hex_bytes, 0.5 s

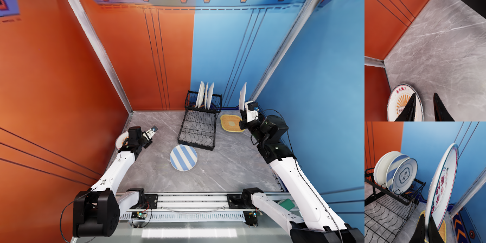R 324 416 422, -12 9 99, 94 -31 14, 5. L -237 642 414, 7 65 76, 68 52 -51, 28. Camera 795, 0 76 65, 100 0 0

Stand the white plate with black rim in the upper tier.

9156289319678E7BD0FFF4B77897B48FB5589B5B3D
